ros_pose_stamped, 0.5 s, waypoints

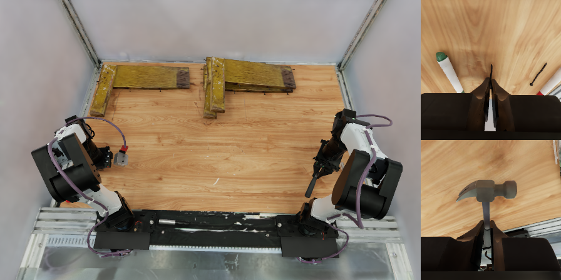R 177 -358 54, -2 0 -100, -49 -87 0, 10. L 190 455 18, -3 -3 -100, -100 -8 3, 2. Camera -179 6 934, 48 2 -88, 3 -100 -1
right_pose: {position: {x: 0.1768, y: -0.3581, z: 0.0544}, orientation: {x: 0.968, y: -0.252, z: -0.009, w: 0.000}}
right_gripper: {position: 0.0099}
left_pose: {position: {x: 0.1895, y: 0.4553, z: 0.0183}, orientation: {x: 0.735, y: -0.677, z: -0.001, w: 0.021}}
left_gripper: {position: 0.0018}

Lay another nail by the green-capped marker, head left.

right_pose: {position: {x: 0.1769, y: -0.3581, z: 0.0546}, orientation: {x: 0.968, y: -0.253, z: -0.009, w: 0.000}}
right_gripper: {position: 0.0000}
left_pose: {position: {x: 0.1926, y: 0.4579, z: 0.0154}, orientation: {x: 0.736, y: -0.677, z: 0.003, w: 0.009}}
left_gripper: {position: 0.0146}
